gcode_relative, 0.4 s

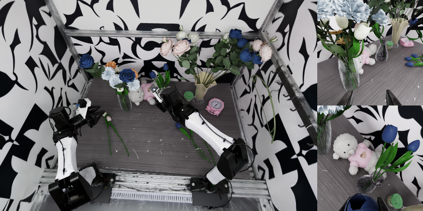R 380 -27 289, 79 35 -50, 59 -67 46, 27. L 287 281 277, 72 -67 -18, -67 -74 3, 38. Camera -164 -40 997, 56 3 -83, 5 -100 0

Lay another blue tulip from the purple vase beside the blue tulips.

T1 G91 G1 X-36.4 Y-40.5 Z-94.7 A-7.6 B21.2 C0.2 S16.0
T2 G91 G1 X0.0 Y0.0 Z0.0 A0.0 B0.0 C0.0 S38.1
